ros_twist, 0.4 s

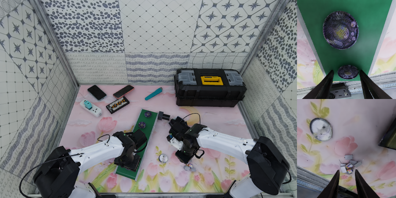R 190 -123 58, -1 0 -100, 70 -72 0, 33. L 156 153 53, -2 2 -100, -34 -94 -1, 58. Camera -111 59 887, 64 0 -77, 0 -100 0

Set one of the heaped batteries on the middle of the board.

right_twist: {linear: {x: 0.003, y: 0.002, z: -0.021}, angular: {x: 0.00, y: 0.02, z: 0.01}}
right_gripper: {position: 0.032}
left_twist: {linear: {x: 0.000, y: 0.000, z: 0.000}, angular: {x: 0.00, y: 0.00, z: 0.00}}
left_gripper: {position: 0.057}
